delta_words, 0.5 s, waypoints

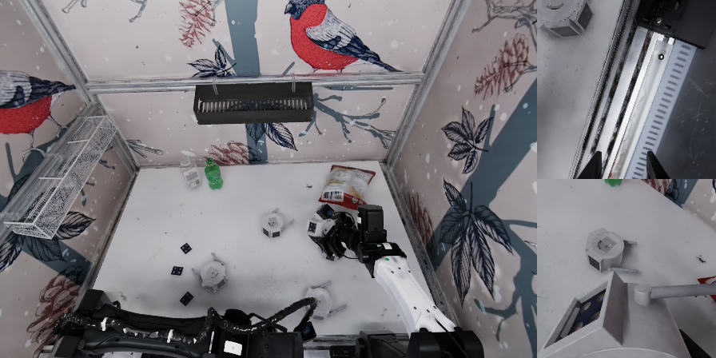R 146 731 416, -55 58 59, 66 -13 74, 78. L -3 739 97, 31 95 10, 33 -1 -94, 35. Camera 895, -2 76 65, 100 3 0

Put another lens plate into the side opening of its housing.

R right 54 down 39 near 21 tipnear 14 ccw 1 tipright 16 close 12 L right 70 down 27 away 59 tipaway 1 tipright 1 open 1
